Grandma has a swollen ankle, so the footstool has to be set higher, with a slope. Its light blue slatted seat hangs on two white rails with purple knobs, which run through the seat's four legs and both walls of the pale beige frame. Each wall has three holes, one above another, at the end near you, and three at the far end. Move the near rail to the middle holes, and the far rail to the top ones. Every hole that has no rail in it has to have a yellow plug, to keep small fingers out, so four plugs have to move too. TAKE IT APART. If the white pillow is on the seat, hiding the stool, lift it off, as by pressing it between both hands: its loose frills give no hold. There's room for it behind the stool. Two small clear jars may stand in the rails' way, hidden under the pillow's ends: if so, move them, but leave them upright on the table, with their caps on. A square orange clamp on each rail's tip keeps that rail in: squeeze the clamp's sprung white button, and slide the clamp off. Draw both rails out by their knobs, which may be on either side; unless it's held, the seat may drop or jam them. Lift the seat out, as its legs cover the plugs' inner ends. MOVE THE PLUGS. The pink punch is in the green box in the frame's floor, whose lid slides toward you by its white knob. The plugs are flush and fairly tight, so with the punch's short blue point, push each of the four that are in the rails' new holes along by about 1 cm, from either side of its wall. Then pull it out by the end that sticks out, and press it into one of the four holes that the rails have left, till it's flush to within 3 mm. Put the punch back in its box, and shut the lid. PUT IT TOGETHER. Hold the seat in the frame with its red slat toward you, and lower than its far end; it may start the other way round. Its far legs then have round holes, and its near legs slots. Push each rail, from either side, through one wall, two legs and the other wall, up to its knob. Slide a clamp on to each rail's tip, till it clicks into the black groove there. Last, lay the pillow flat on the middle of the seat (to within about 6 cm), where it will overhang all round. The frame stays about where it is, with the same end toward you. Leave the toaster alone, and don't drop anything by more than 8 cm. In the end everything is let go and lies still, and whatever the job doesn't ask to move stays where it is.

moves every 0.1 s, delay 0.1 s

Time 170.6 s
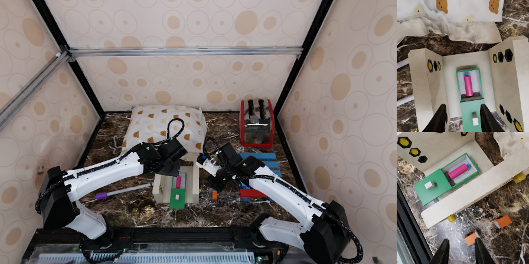C550 R508683334452586519554512583033 L470679348510590542598497482040

R470488524501537497500 L483496496506530494500
R469487524502537498500 L483495496506531494500
R469488522501536497500 L483495495506532493500
R471490518501535496500 L483495494506532493500
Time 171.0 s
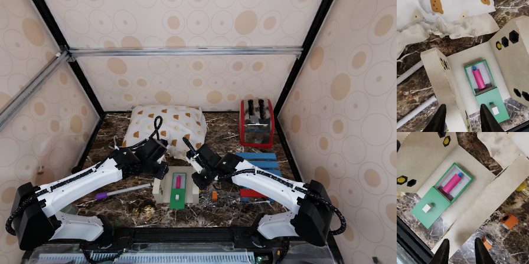C550 R498682337465590527576510564033 L461679347524588541591494459040

R473491516500534496500 L482496493507533493500
R475492513500534495500 L483496491507534493500
R476493512499534495500 L484496490507535493500
R477494511499533494500 L485497489507535493500
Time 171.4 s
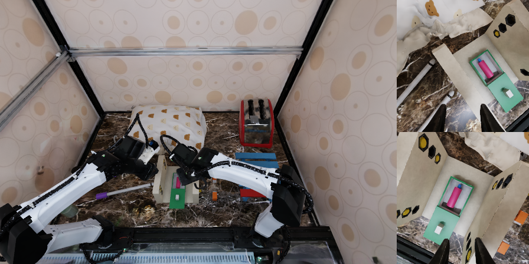C550 R487681340480593531592507539033 L451678346537585538579492439040

R478496509499533493500 L484498486506536493500
R484511507500529493500 L484499483506536493500
R489525505500525494500 L485499481506536492500
R498525503501517494500 L494499482505530493500
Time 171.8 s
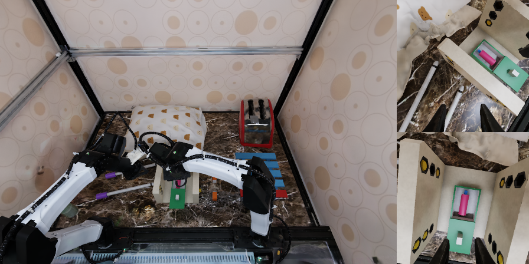C550 R477683341493595530599503513033 L441678346549582531561493421040

R500523505503511497500 L494498483504530492500
R499520506505506499500 L491496485506530491500
R499513506506504500500 L484501487506531490500
R497508507506502500500 L483507487507532490500
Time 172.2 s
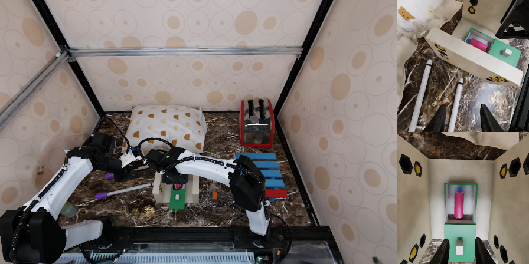C550 R478691341501596527600499502033 L436680344557580520543492410040

R495502508507501501500 L494504486507527491500
R495501507506501500500 L498504487507523491500
R497501506506501500500 L500503490508519491500
R498501506505501499500 L499506492505516491500
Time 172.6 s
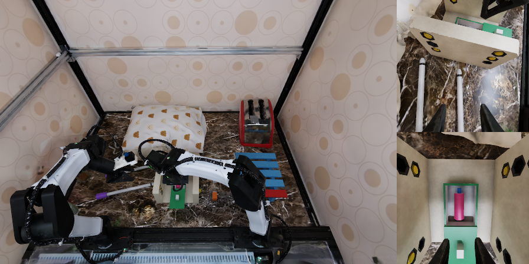C550 R478692341500596528600499501033 L429684342563577509521494402040

R498501505505500499500 L498507493504513492500
R499502504503500499500 L500505493503511492500
R500501502 L503500493503508492500
L504499493501506492500
